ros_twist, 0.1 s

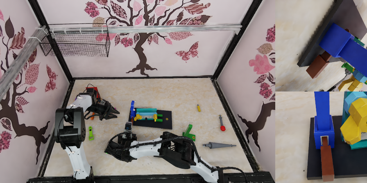R 282 105 46, 93 -13 -33, -15 -99 -5, 2. L 363 184 91, 3 -79 -62, 47 -53 70, 23. Camera -126 64 894, 64 -1 -77, -3 -100 0

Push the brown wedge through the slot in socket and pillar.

right_twist: {linear: {x: -0.001, y: 0.005, z: 0.001}, angular: {x: -0.03, y: 0.02, z: 0.03}}
right_gripper: {position: 0.002}
left_twist: {linear: {x: 0.000, y: 0.003, z: -0.002}, angular: {x: 0.00, y: 0.00, z: 0.00}}
left_gripper: {position: 0.023}
